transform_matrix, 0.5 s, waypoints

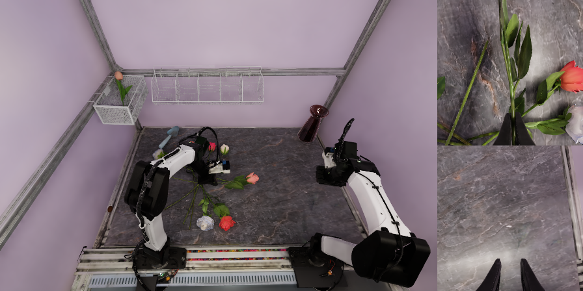R 260 -362 173, 40 -8 -91, -18 -98 1, 24. L 282 90 105, -14 -50 -85, -99 -1 17, 4. Camera -154 86 866, 66 -2 -75, -1 -100 1
right matrix: 0.898 -0.183 0.401 0.260 -0.163 -0.983 -0.082 -0.362 0.409 0.009 -0.913 0.173; gripper: 0.024
left matrix: 0.090 -0.986 -0.140 0.282 -0.865 -0.007 -0.502 0.090 0.494 0.166 -0.853 0.105; gripper: 0.004

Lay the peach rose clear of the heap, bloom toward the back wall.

right matrix: 0.898 -0.183 0.400 0.260 -0.163 -0.983 -0.082 -0.362 0.408 0.009 -0.913 0.173
left matrix: 0.572 -0.820 0.025 0.304 -0.678 -0.489 -0.549 0.003 0.462 0.297 -0.836 0.113; gripper: 0.000
